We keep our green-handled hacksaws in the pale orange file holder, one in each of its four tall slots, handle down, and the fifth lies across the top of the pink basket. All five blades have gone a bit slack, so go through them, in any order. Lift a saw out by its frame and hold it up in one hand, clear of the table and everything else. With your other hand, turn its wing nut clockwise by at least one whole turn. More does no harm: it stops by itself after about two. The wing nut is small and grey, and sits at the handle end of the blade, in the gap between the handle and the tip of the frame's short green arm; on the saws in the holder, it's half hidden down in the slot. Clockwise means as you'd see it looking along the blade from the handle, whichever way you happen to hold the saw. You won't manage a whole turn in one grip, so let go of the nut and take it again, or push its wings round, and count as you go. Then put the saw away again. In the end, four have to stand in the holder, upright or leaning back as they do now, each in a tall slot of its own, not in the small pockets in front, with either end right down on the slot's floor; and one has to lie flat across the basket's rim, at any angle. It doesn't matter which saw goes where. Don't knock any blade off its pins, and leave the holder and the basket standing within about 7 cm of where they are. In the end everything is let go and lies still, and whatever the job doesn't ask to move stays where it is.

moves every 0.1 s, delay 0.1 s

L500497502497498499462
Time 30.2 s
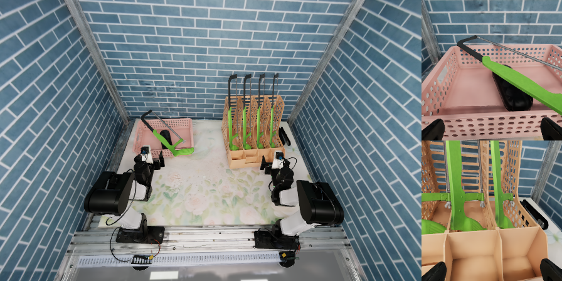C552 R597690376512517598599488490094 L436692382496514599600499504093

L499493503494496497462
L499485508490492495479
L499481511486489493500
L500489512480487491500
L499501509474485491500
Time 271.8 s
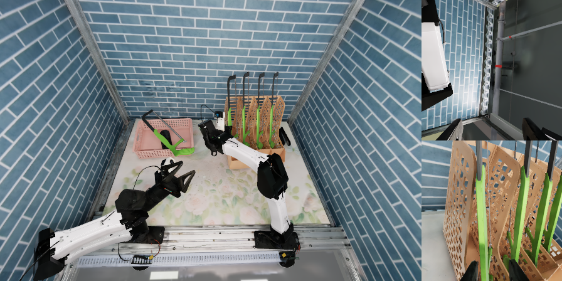C552 R536664406554530579582461459033 L488622320573447543439421507059

R496503501502503498500
R495504501501502498500
R494504502501502498500
R495502502
R498500500
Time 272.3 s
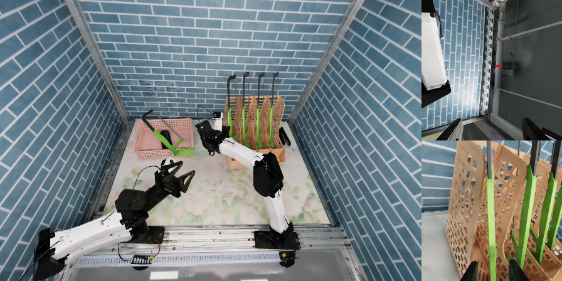C552 R534667408555529578581461458033 L488622320573447543439421507059

R500498499
R501497499
R501497499
R501497499
R500498499
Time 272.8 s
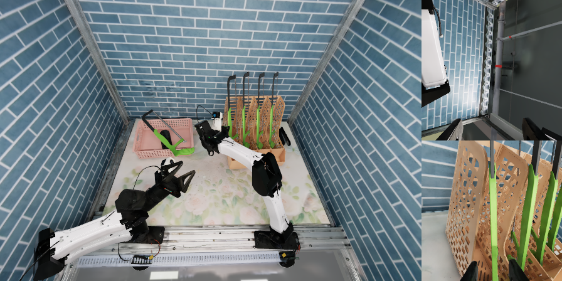C552 R534667408556529578581460457033 L488622320573447543439421507059

hold
hold
hold
hold
hold
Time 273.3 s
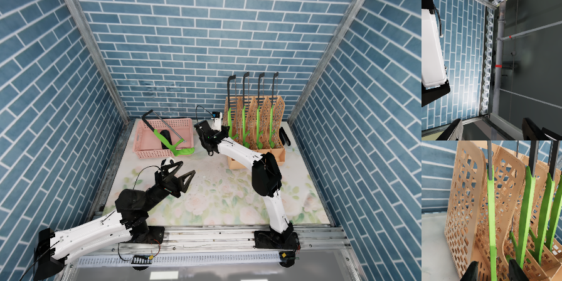C552 R534666407556528578580460456033 L488622320573447542439421507059

hold
R507503510
R513506518
R516508524499500500500
R514509520
R511510518
R506507516498498501500
R505506516499498502500
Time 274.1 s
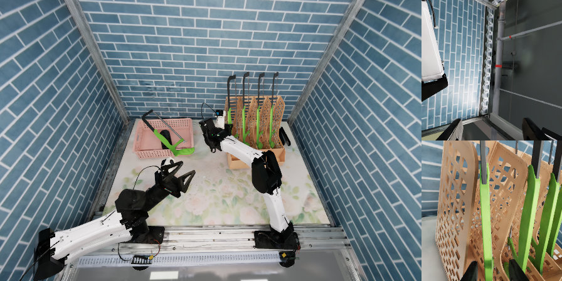C552 R540668413559527576579458454033 L488622320573447542439421507059

R505505515499498502500
R506504515
R506502514
R505501514
R505501513499498502500
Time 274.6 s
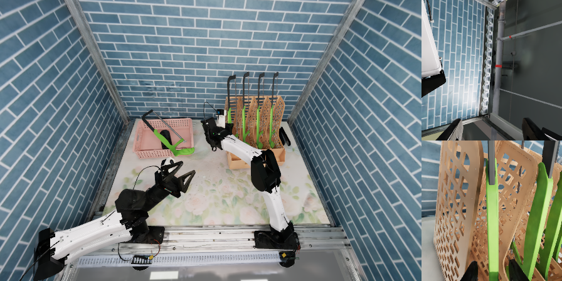C552 R541670416559528576579458455033 L488622320573447542439421507059

R504501512499498502500
R502500509499498502493
R502502506499497501493
R501502505
R501502505
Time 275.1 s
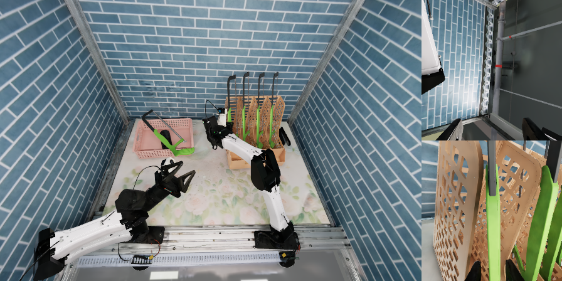C552 R542670418558529576579459455026 L488622320573447542439421507059

R502503504
R502503503
R501502501499499500493
R500499500500500500493
R500498500
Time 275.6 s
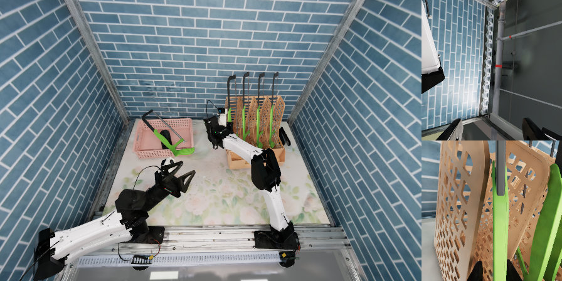C552 R542671420557530577580458457020 L488622320573447542439421507059

R500497500
R500498500
R500498500
R500498500501500501480
R500498500501500501480
R498499500500499501493
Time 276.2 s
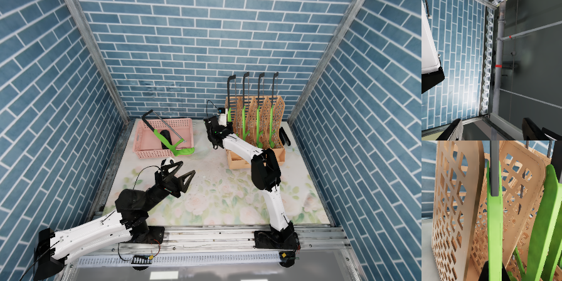C552 R543671419558529576579458456008 L488622320573447542439421507059

R497499501500499501493
R498499501500499501493
R498499501
R498499501
R498499501
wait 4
R500494498502496503493 L502502499503500499500
R502488496503492505493 L503504498505499498500
R503482493505488508493 L506504497507499497500
R504475492507486510493 L506501496508499496500
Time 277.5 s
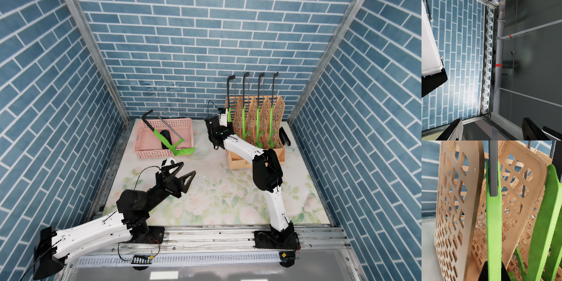C552 R543671419552531580583460462008 L490625320574447541440421506059

R505465490509486511493 L505493495508499495500
R507455489511487512493 L503488494508499494500
R507443487513490511493 L502485493507499495500
R508431485514493510493 L502484495505499496500
R509424482514495507493 L501484497503499497500
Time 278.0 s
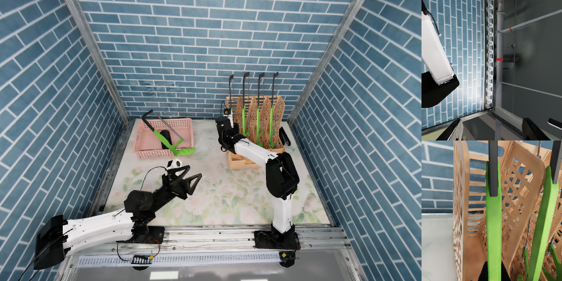C552 R544667416533536587593471477008 L494625318574444537439421502059

R510423479513498506493 L502482498502499497500
R511426475511501504493 L502481499502499497500
R512431473509503503493 L504483499501500498500
R509443479509504502493 L503487501
R508441474510504503493 L504487501
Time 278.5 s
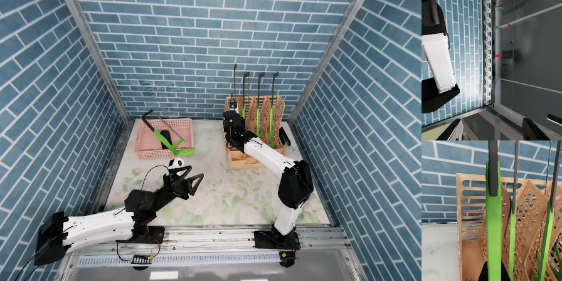C552 R545650409526534590595475482008 L495621316574442534438422501059

R510437469510504505493 L505487500500500501500
R513433463510504506493 L506486500
R514436471511505507493 L504489501
R514438470511503513493 L505489500499500501500
R512444468509501519493 L506488500499501502500
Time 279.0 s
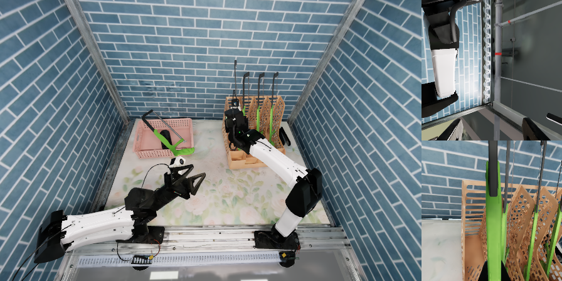C552 R545639400522535591596477485008 L497619315575443532439421502059

R508454467506498524493 L506485498500502502500
R504458469506496528493 L506485498500502503500
R501461473506494530493 L505488496500503503500
R499465475506493531493 L505489495501503503500
R499469477505493531493 L503491495502504503500
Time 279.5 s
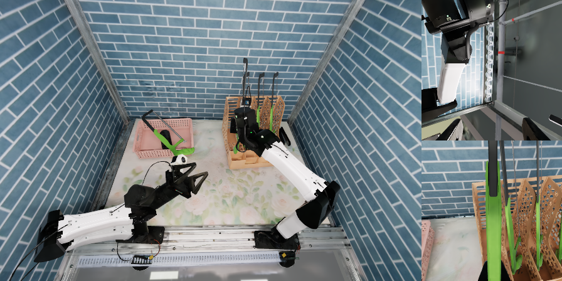C552 R544634390506542591600500494008 L499615314578445531441419503059

R500473478504493530493 L502491495502504502500
R500475479504493530493 L499491494503504501500
R498475479504493530493 L497491494503503500500
R497473479504492531493 L494491495504503500500
R496469481505492531493 L493493497505502499500
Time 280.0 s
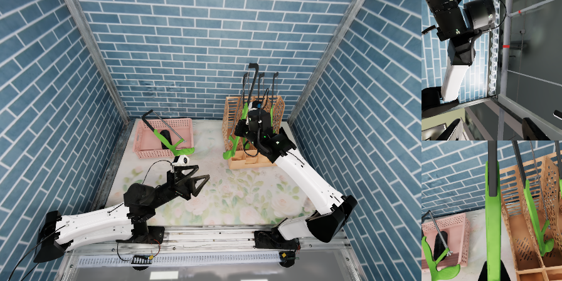C552 R543633382482546587595531503008 L500615312581447525445417504059

R496466482506492532493 L492495497506502499500
R495465482506492532493 L492498496506502499500
R494462483507491533493 L491502495506502498500
R494458485509491533493 L491506496506502498500
R494455485510491534493 L490507496506502498500
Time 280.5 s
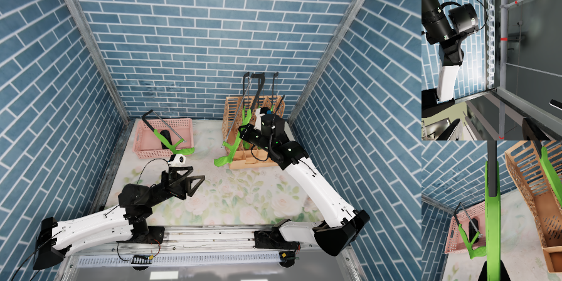C552 R542634374457544579578562507008 L496615310581445518444417499059

R494453485511491534493 L487505496507502497500
R493451484511491534493 L486504495507502496500
R493450483511490534493 L486504495506502495500
R494449482512490533493 L487505494505502495500
R495450481512490533493 L486504494505502495500
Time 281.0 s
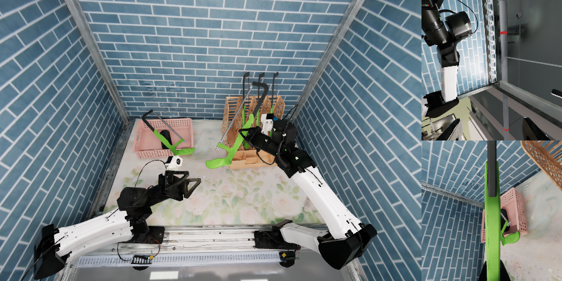C552 R540633368440533573555583508008 L493619309581443514443418494059

R495450479512490533493 L487503495504502495500
R495450477512490533493 L488502496503502495500
R495451474513490533493 L490501496501502495500
R495451472513490533493 L491501497499501495500
R495453468513490533493 L493498498497501496500
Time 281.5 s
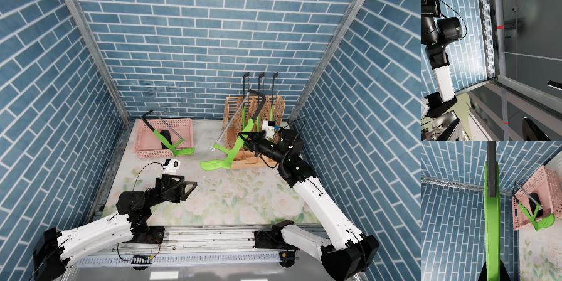C552 R537631361424511564519598506008 L490622307579439510440420492059

R495453465514490533493 L495497499494501497500
R493456459514491533493 L500494500491501498500
R491458454514490534493 L505494503486501500500
R491460452514491532493 L510491506483500502500
R496461457515494529493 L510487509483498502500
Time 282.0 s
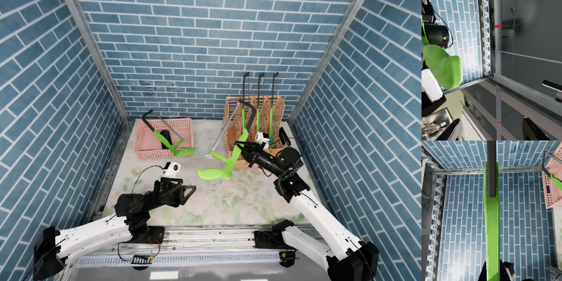C552 R529632348415489552488599502008 L490621304579440510439421501059

R501460464514498527493 L509486510484497502500
R506461472514501524493 L507490512486496502500
R508464476513502521493 L506491513487496502500
R510466481513504519493 L506492511489497502500
R512468483512504517493 L505492509490498501500
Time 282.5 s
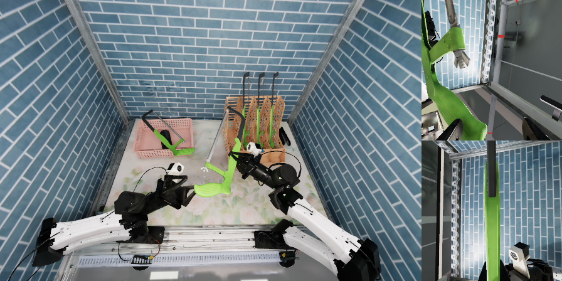C552 R524631338414474544472596502008 L493617305580443518441420512059

R512469485511504516493 L505493508491498501500
R513469486511505516493 L505493507492499501500
R512470486511504516493 L504492506493499500500
R512472486510504515493 L504492505493499500500
R514472488510505515493 L503492505494499500500
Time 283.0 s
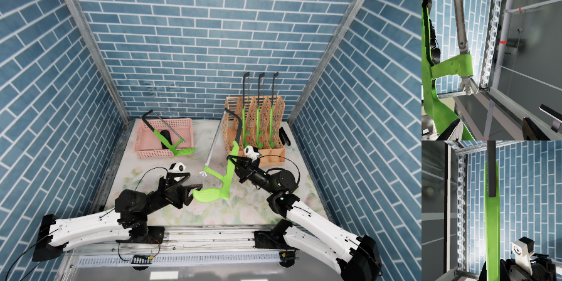C552 R522631334415469542467594502008 L495617306581446522443420517059

R515471490510505514493 L501493505495499500500
R516470492510506513493 L500493506496498499500
R517470493510506512493 L500494505497499499500
R516471493509505512493 L499493504497499499500
R516472493509505512493 L499493503498499498500
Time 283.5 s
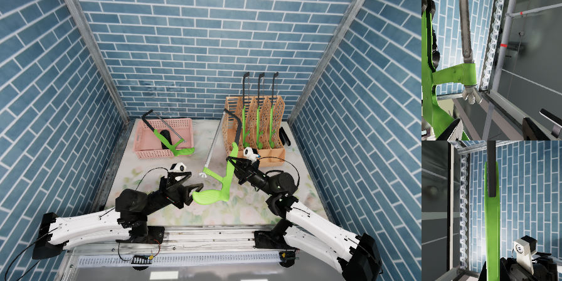C552 R522631334415467542465594503008 L495616307582448523443420519059

R515472493509505511493 L499494503
R514474493509504510493 L500497502
R511477494508503509493 L499497501
R508483495507502507493 L498496500
R504490497504501504493 L497496499
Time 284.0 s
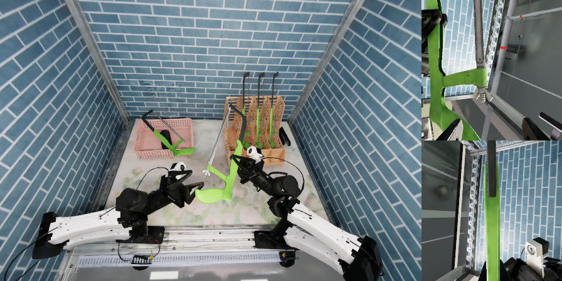C552 R525625333420458543458590510008 L496616308581448525443421520059

R502494498503500502493 L498497499
R500498499 L498498499
hold
R498502501
R498503501
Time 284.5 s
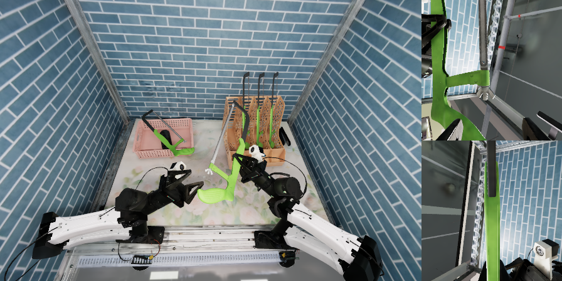C552 R526622332422454542455588513008 L495615307581447525442421520059

R498504501
R498503501
R498503501
R498503501
R499502501
hold
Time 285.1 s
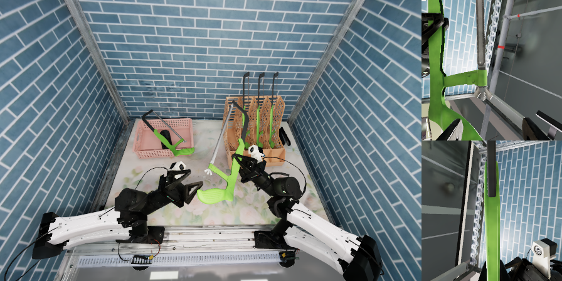C552 R526623332421455542456589512008 L495615307581446525441421520059

hold
hold
hold
hold
hold
hold
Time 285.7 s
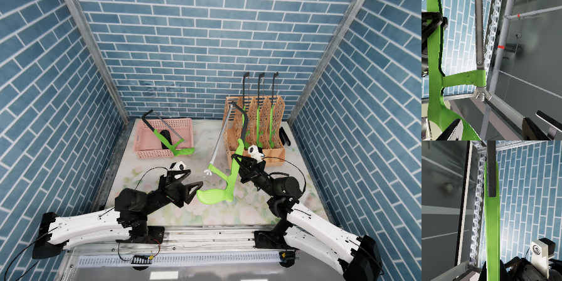C552 R525623332421456542456589512008 L495615307581446525441421520059

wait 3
R499501500501500505493 L513499501499501498491
R498504500503501510493 L524496502498503494491
R499505501504501512493 L529491505497502492490
R502501499505501514493 L524483507496501489495
R508489496506502514493 L505474503498500486491
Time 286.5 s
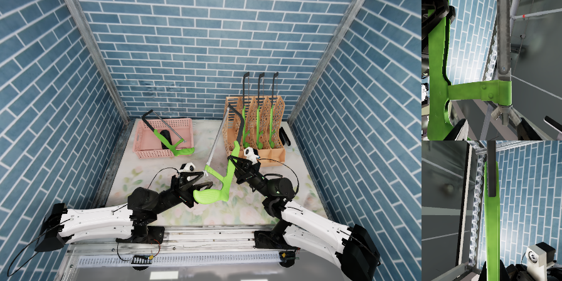C552 R522631335422455543455588510008 L507618309582449525444421523047

R511479491507501513493 L494475501499500488493
R509482491506501509493 L492482498499502491500
R508488494504501506493 L495489500499501495500
R506492495502500504493 L497492501499501496500
R505494496501500504493 L498493501499501497500
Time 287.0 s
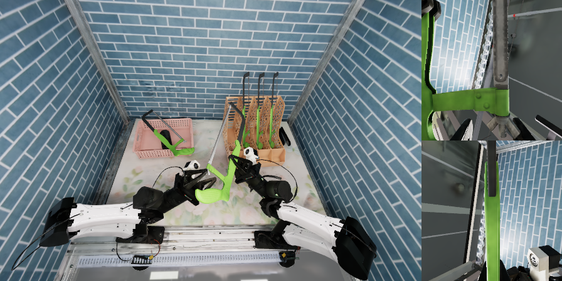C552 R523626333426446541447584515008 L506613309577442525437426523040

R504496497501500503493 L499495501499501498493
R503497498 L500498501499500499493
R502498498
R501500499 L501502501
hold
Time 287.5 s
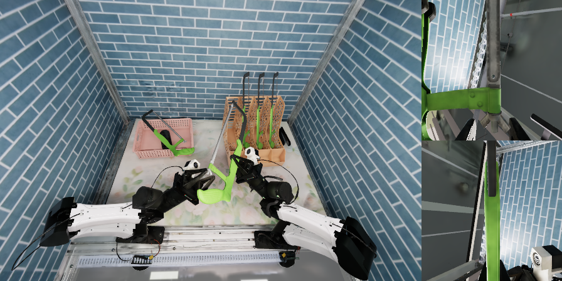C552 R525625333428443540445582517008 L505612309576440525435428524034

R499502501
R498502501 L500501500500500501466
R498502501 L500501500500500501466
R498502501 L501502500500500501480
R498502501 L501502500500500501480
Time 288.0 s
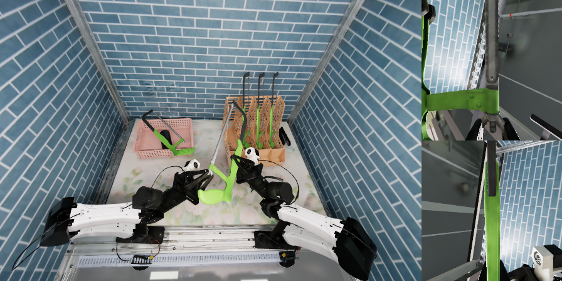C552 R525625332428443540444581516008 L505612309575439525435428524021

R498502501 L501502500500500501480
R500499501497500493493 L501502500502500507490
R501495500495500487493 L502502500504500513490
R502491500493499479493 L503502498507501520490
R502487501493499475493 L503502499509501524490
R500489501492498472493 L503504499510501526490
R500493500490498471493 L504508498510501528490
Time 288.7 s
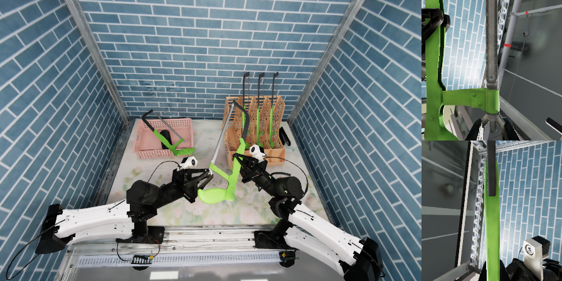C552 R526620332419461543462592510008 L505610309587455521451415519021

R499496500490498470493 L505511498510501529490
R499499500489498469493 L506515498511501530490
R499502500489498469493 L506519499511501531490
R498506501488498468493 L506521499511501532490
R499509500488498472493 L504520499510501528490
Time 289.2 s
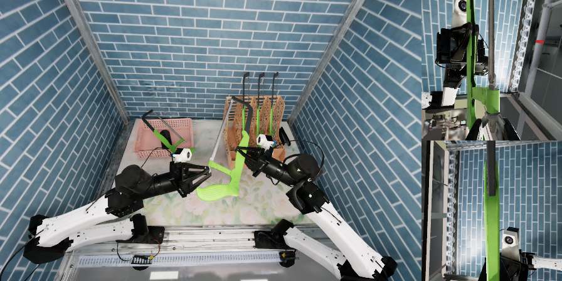C552 R526612331410492543492600501008 L504607308596480518478403509021

R500514501489499475493 L506521499509502525490
R501519500491500481493 L506523499507502520490
R501520501492500485493 L506521499505502515490
R502517501494500490493 L506516499504502510522
R502511502496500493493 L505509499504502505522
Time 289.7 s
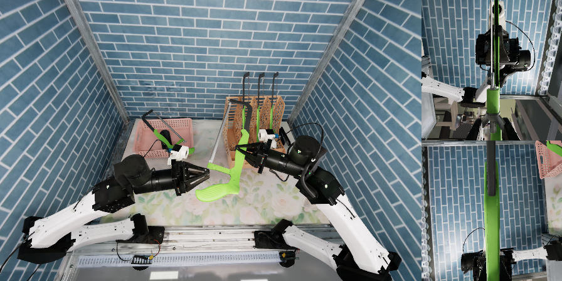C552 R527613331410514542512599493008 L505611308599501517500400505022

R502505501499500496493 L505502500504501502519
R502498498 L503500500504501501500
R503492497503499500493 L501498499503501500500
R502491497503499501493 L500497500
R502494497505500507493 L496496499499500492513
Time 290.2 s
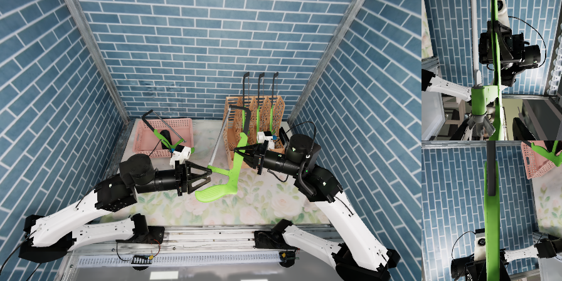C552 R527617332412520543517598489008 L506613308599503516503400502041

R500500497506499514493 L493496499496499486513
R499505498508500520493 L489499500493498480513
R497506501508499525493 L486497500490498475506
R495499503510500528493 L484493500490498471500
R495492503512500531493 L483491501489498469500
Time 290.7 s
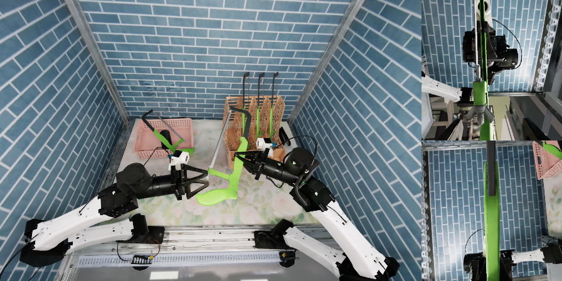C552 R527623331410505544503600494008 L503615307598489515488401506059

R496486501513500533493 L487490502489497469500
R497482498514500534493 L490489501489498469500
R501478497512500528493 L491486502491498475500
R503477497511501525493 L489485504492497476500
R505479498510502524493 L490486505492497478500
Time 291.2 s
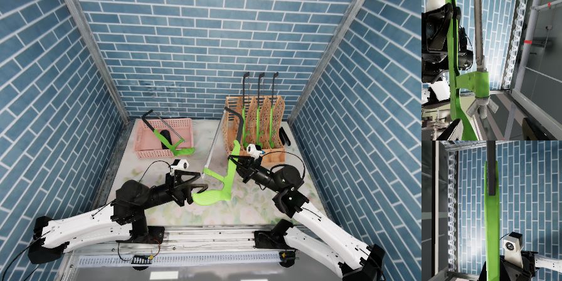C552 R523626333413474542473596504008 L499615306589460519457411514059

R503487498509502524493 L494494503491498479500
R503494499506501519493 L496498504492498484500
R504496500505502518493 L494497504492499483500
R506494499505502520493 L492495504493498482500
R506493497504502517493 L492497503494499486500
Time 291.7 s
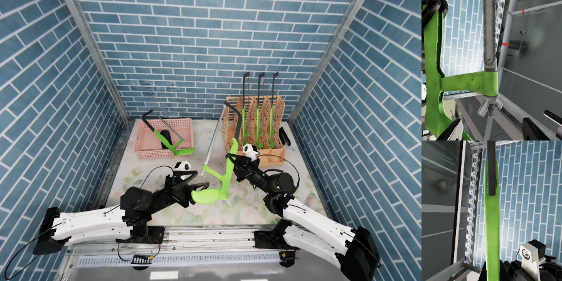C552 R520625334420455539456589512008 L499614307580445524440422518059

R507495497502501512493 L493499503495500490500
R510493497501502509493 L492498503496500493500
R509495497501501507493 L495502502496500496500
R506500499499501505493 L497505502496501498500
R504504501497501503493 L498507502496501499500
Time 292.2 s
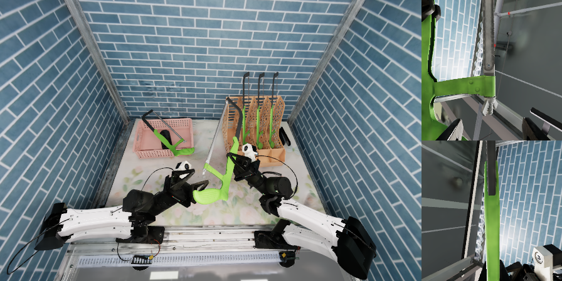C552 R522622333424446537448584517008 L498613307575439525434427519059

R502506502497501501493 L500507502497501500500
R501506502497500500493 L500504501
R500504501
hold
hold
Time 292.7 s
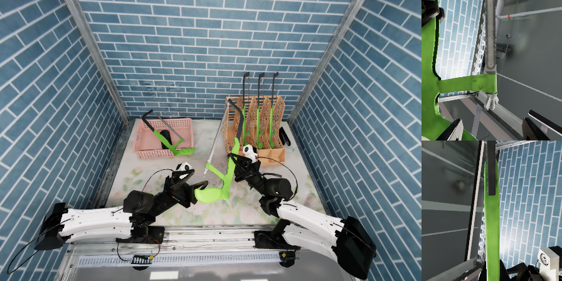C552 R522624333425446539447584515008 L498614308575439527434428521059

hold
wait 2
R499501500501500502493 L505497502499500498491
R499502500501500504493 L510493505498500495491
R498503500501500504493 L512488506498500494490
R499502500501500504493 L513484506498500494495
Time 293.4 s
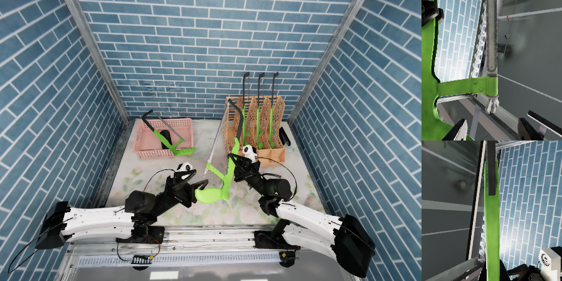C552 R522625333426445538446583515008 L501616309575440528434428522049

R501499499501500504493 L502477503499500493491
R502496499502501503493 L495477501500500492493
R500498499 L494483500501500494500
L496487500501500496500
L497489500501499497500
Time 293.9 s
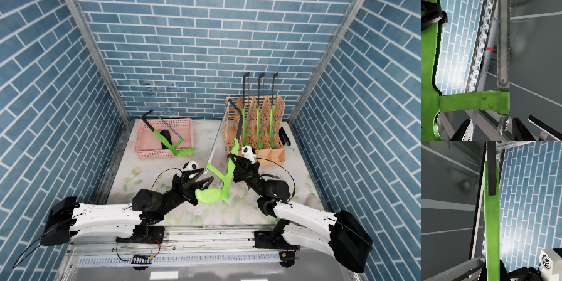C552 R522624333428441538443580516008 L503614310573438528432430523040

R499502501 L498490500
R499501501 L498491500500500498494
L499494500500500499494
L501498500
hold
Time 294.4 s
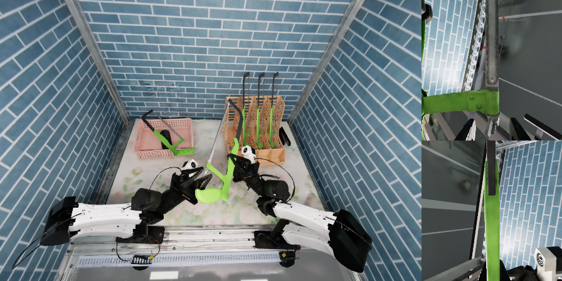C552 R522624333428441538443580516008 L502611310571436528430432523035

L501501500
L501502500
L501501500500500500465
L501501500500500500465
L501501500500500500485
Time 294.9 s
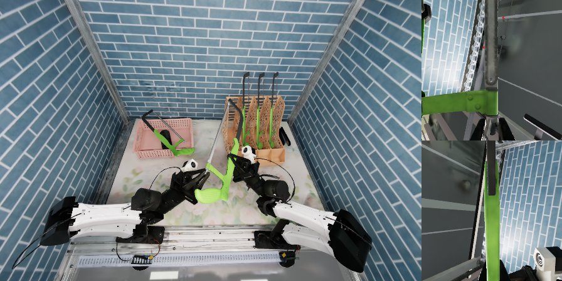C552 R522624333429441538443580517008 L502611310571436528430432523006

L501501500500500500495
L501501500500500500495
L501501500500500500495
R500498499498499494493 L501501500502500507495
R502495499496499487493 L501502500504500513495
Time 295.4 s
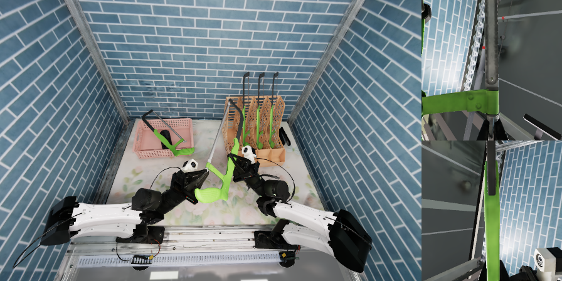C552 R522624333428442539443581516008 L503611310571436529430432523006

R503491499494499480493 L502502499506500520495
R502488499493498476493 L503503498508501524495
R501488500492498474493 L503504499509501526495
R500492500491497472493 L504508499510501528495
R499495499490497471493 L504512498510501530495
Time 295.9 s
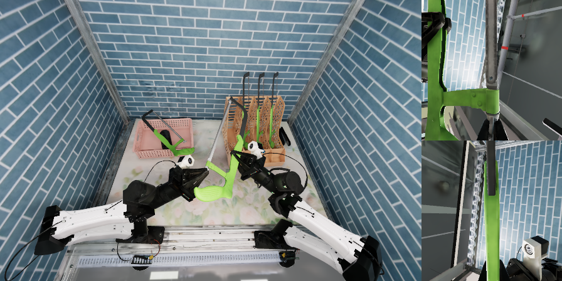C552 R524618333418461542462592511008 L503608310584451524446418519006

R499499498490497470493 L505516498510501531495
R498502498489497470493 L506520497510501532495
R498506499488498469493 L506523498510501533495
R497509500488497468493 L505525498510501534495
R498511500487498468493 L504525498510502534495
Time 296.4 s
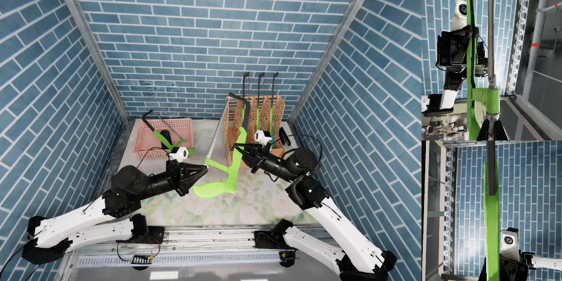C552 R524609332409494542495600502008 L502604309595477521475404508006

R498515500487498468493 L505528498510502535495
R498519500486499467493 L505532498509503536495
R499523501487500470493 L505535498508503533495
R500526500488500473493 L505536498507503530495
R501530500489500478493 L506536499505503524495
